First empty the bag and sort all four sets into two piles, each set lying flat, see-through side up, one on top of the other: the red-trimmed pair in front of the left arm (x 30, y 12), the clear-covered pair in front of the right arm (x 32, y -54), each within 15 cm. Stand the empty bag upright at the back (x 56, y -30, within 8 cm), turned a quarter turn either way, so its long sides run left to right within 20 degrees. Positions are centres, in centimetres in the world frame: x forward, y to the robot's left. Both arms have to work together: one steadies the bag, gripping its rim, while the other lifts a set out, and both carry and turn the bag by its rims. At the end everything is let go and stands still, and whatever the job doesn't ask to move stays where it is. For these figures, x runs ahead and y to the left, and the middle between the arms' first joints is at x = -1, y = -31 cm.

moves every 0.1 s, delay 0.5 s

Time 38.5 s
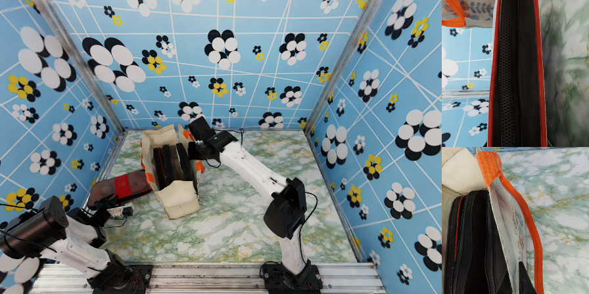C550 R474647362457578546590534526006 L388687337520525595509596472026

R496489499501499503500
R496489501502499503500
R496489502502499504500
R495489502502499504500
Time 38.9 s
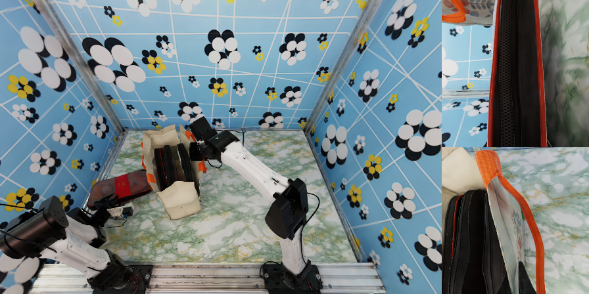C550 R476647362459579546591532525006 L388687337520525595509596472025

R495489501502499504500
R494489501502499504500
R495490502502499504500
R495490502502499504500
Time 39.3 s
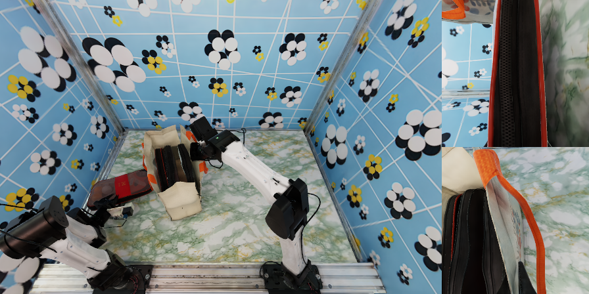C550 R477647361460580545592532525006 L388687337520525595509596472025

R495491503502500503500 L499498502497500500514
R495492503503500503500 L499497504494500501514
R495492503503500503500 L500497503490500502529
R496494504503500502500 L493489507492500511518
R496494504503500502500 L489489506491499516524
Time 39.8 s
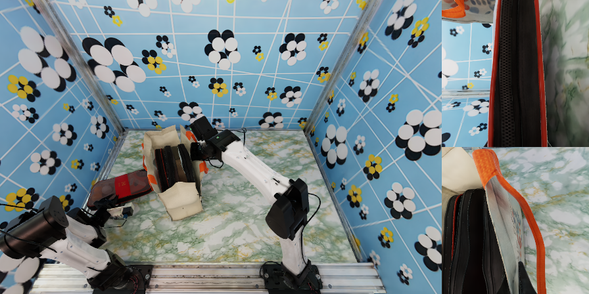C550 R477646361460580545591532525006 L388687337520525595509596472025

R496495504503500502500 L488491504491499519515
R496495504503500502500 L489492497491499519514
R496495504503500502500 L489490493493499519507
R497495504503500502500 L489489487497498519500
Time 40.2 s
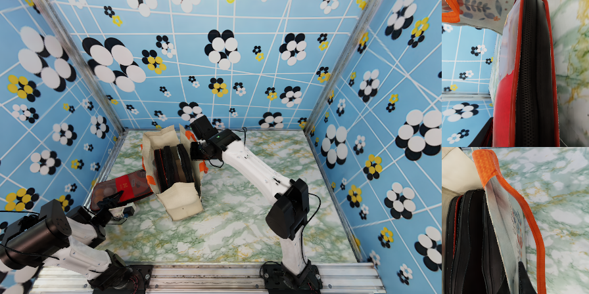C550 R477646361459580544591533525006 L392689336526534590519590460050

R497495503503500502500 L491489482501497518500
R497496503 L491489479504496518500
R498496503 L492491476505494517500
R500497503 L490489482504494515500
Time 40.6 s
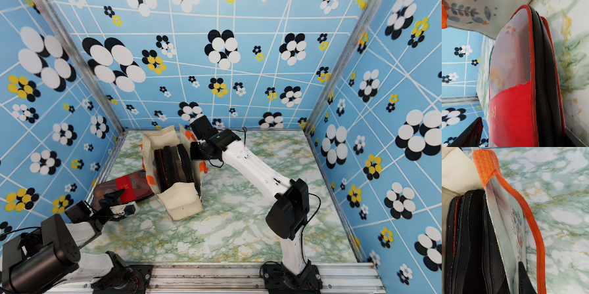C550 R477646361459580544591533526006 L394689334527548584518583447073

R502499503 L489485488504493513500
R502499503 L486476495502491509492
R503501503 L485470496500488505492
R503502503 L483457499497483499489
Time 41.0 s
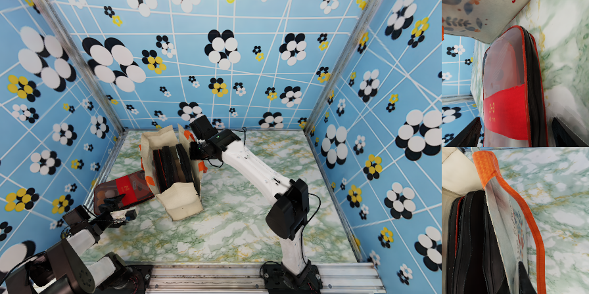C550 R476645361457579544590534526006 L398688326524553582518580443075

R503502503 L481443504496479495493
R503502503 L481433508495476493490
R502502502 L484433508493474490493
R501502501 L486436507492473489490
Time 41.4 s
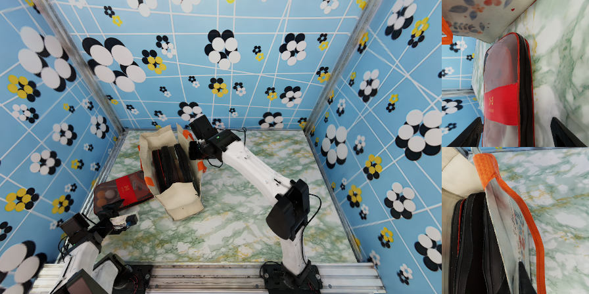C550 R475644361456578545590535527006 L400686320520553583523579444070

R501502501 L486435508492472490493
R501502501 L487436509493472492494
R501502501 L488436510494471493500
L489437511495471494500
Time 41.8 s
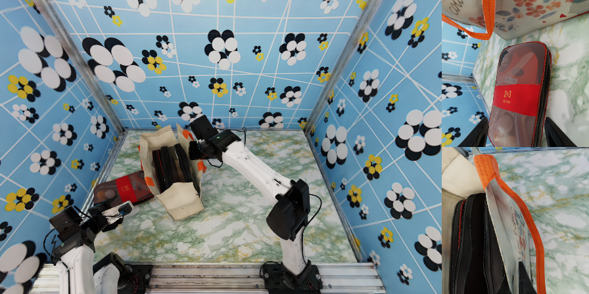C550 R475644361456578545590535527006 L400672320515554582541573444059

L490437513497471495500
L492438515498471496500
L495440516500471496500
L497442517501471497500
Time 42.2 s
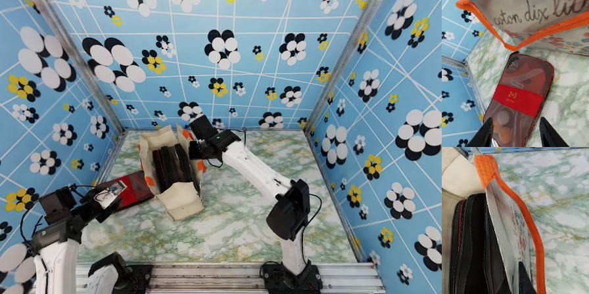C550 R475644361456578545590535527006 L403653323513565575568549446048

L499444518503471497500
L502448519504472498500
L505449521506472498500
L508453523507473498500
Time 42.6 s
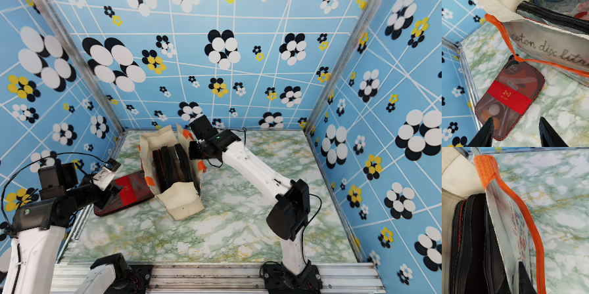C550 R475644361456578546590535527006 L408639326509574567585529456048

L511456525508473497500
L513459526508472497500
L515461528509472497500
L517466529510471497500
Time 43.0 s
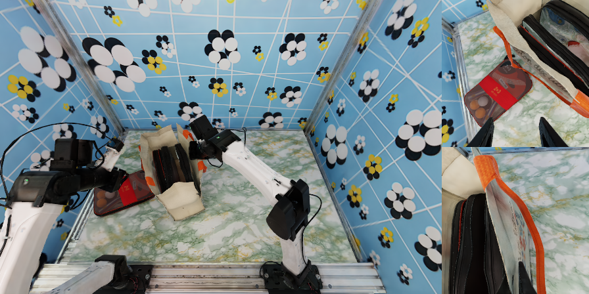C550 R475644361456578546590534527006 L416629330504581558595515472048

L519472530510471497500
L519485531508470498500
L520496534507470499500
L509514533505475502500
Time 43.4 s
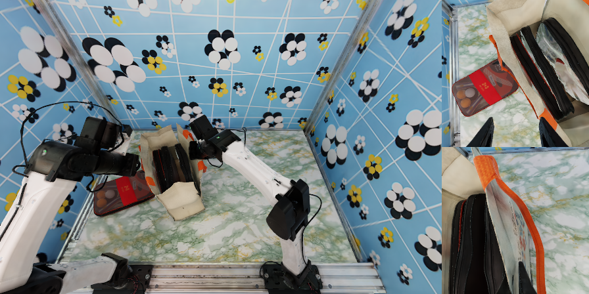C550 R475644361456578546590534527006 L427623335499586552600506493048

L499525532505480505500
L489520527509489505500
L487510528514495504500
L488497530518500503500
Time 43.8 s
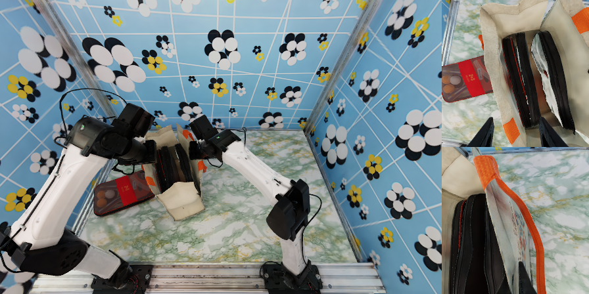C550 R475644361456578546590534527006 L438621340493588547599501514048

L489483531522502502500
L491473529522503501500
L491470527521503502500
L491471526519503503500
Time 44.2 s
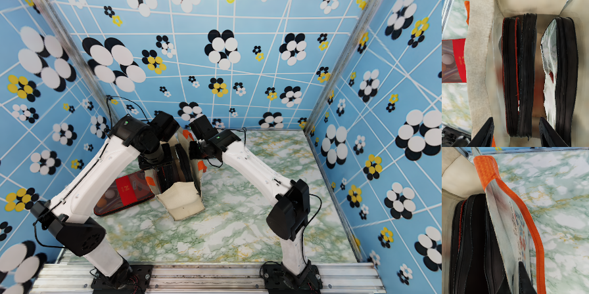C550 R475644361456577546590534527006 L443637343481593531593507536048

L491473524517503504500
L490474522516503505500
L489474522516503505500
L490475520515503505500
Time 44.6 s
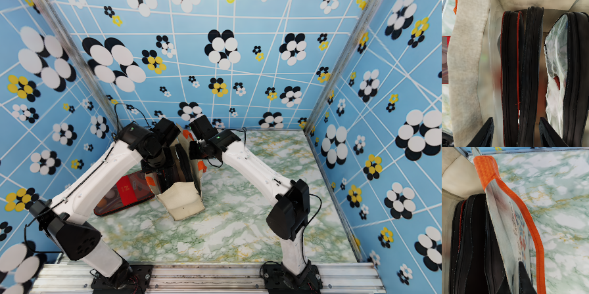C550 R475644361456577546590534527006 L443642344481593532592505538048

L493480517512503504500
L497487513508502504500
L499493510505502503500
L500496506503501501500
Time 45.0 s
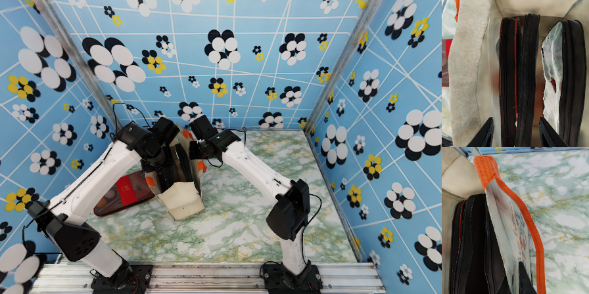C550 R475644361456577546590534527006 L442640346482591536592503538048

L501499504
L502500501
hold
hold
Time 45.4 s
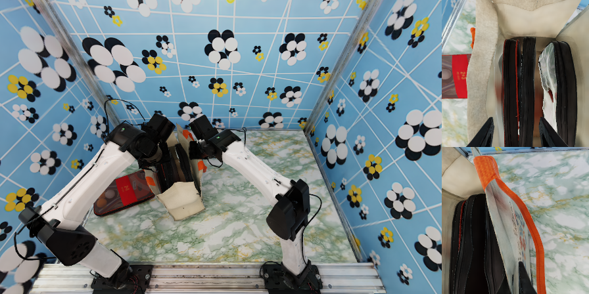C550 R475644361456577546590534527006 L440635349480587546593502536048

hold
L501502499
L501502499
L498503506499499500494
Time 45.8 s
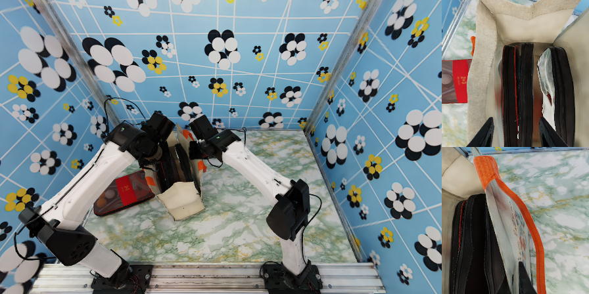C550 R475644361456577546590534527006 L440635351480585548593502535048

L495504513499498500494
L491508522499497500500
L490513527
L491521529
L493524530
L495529526499503499500
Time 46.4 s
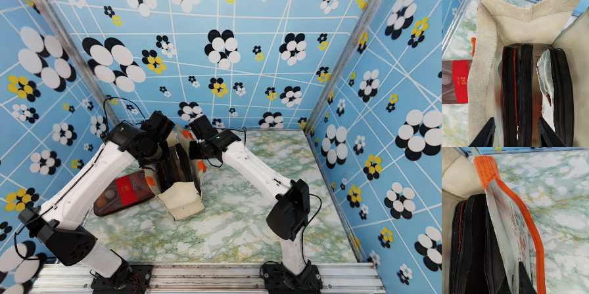C550 R475644361456577546590534527006 L440634351480585549593502536045

L496536521498503499500
L495538513497503499500
L493535509498503499500
L492527505499503499500
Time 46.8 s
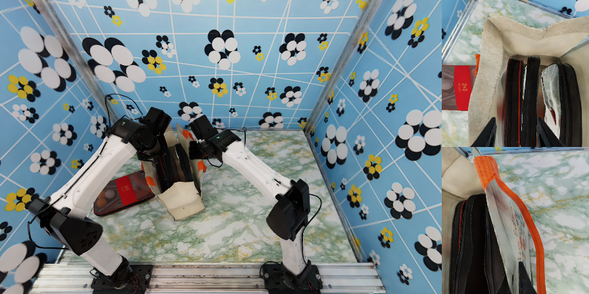C550 R475644361456577546590534527006 L435637359477585547591502541042

L492518502500503498500
L495507501501503498500
L498500500502502498500
L500498499502502498500
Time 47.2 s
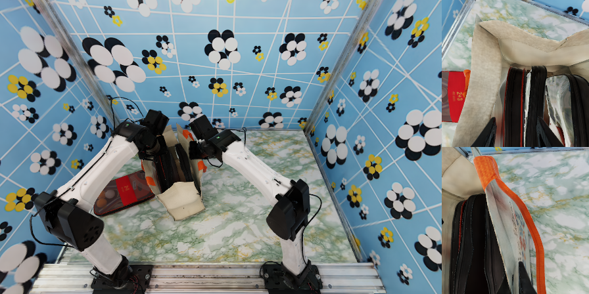C550 R475644361456577546590534527006 L432644364476585547591503541042

L500499497
L500500496
L499501496
L499501496
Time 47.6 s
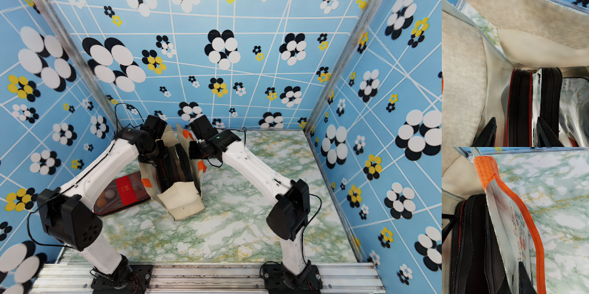C550 R475644361456577546590534527006 L429651365477586545592504540042

L499501498
L500501499
hold
hold
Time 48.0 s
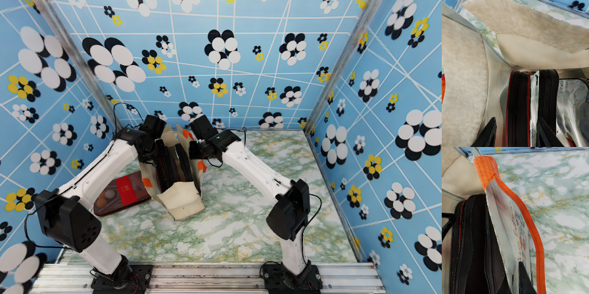C550 R475644361456577546590534527006 L429651366478586547592502539042

hold
hold
hold
hold
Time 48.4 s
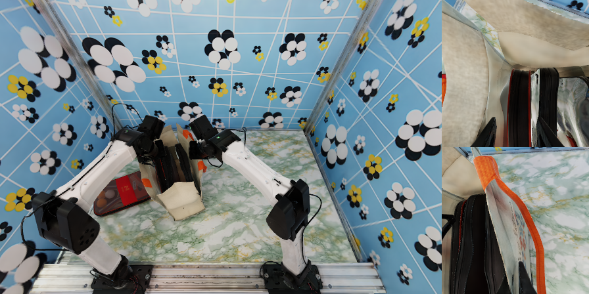C550 R475644361456577546590534527006 L429651365479586547592501538042

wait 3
L500506499
L500511500
L500517500
L500518502
L502518500
L503518497
L505517491
L508514488
L509510484
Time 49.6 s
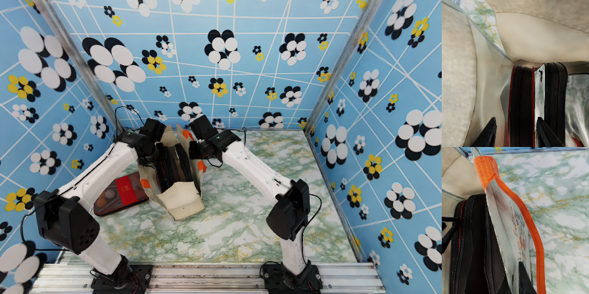C550 R475644361456577546590534527006 L429655364479587545592503538042

L507509481
L505510478
L503510477498497502500
L501509478498497502500
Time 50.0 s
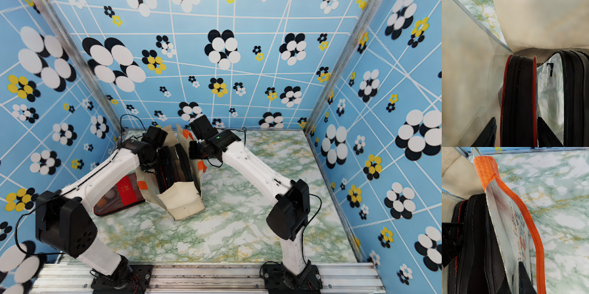C550 R475644361456577546590534527006 L429662362479587545593502538042

L499508478497496503500
L496506482497496503500
L494505486497496504500
L492505489497497504500
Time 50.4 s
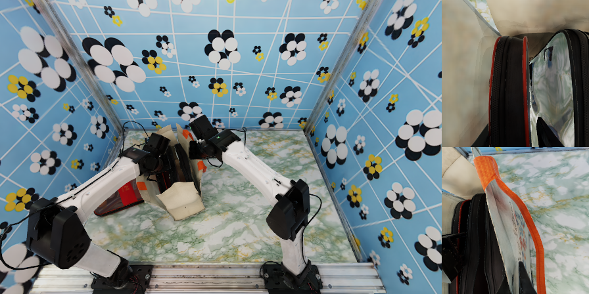C550 R475644361456577546590535527006 L433663358482585550593498536042

L492505490497497504500
L493505490497498504500
L492505490497498504500
L493505490496498504500
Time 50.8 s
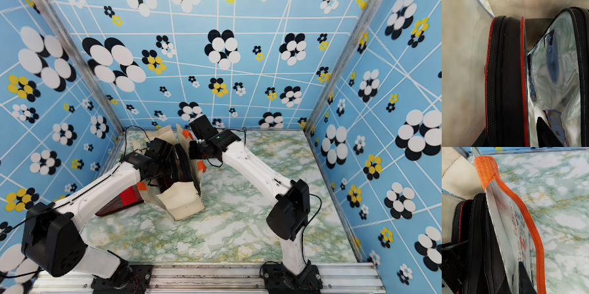C550 R475644361456577546590535527006 L435664354483585550593497536042

L493504492496498503500
R501502500 L494504492496498503500
R502502500 L495504493496499503500
R502502500 L495504493496499503500
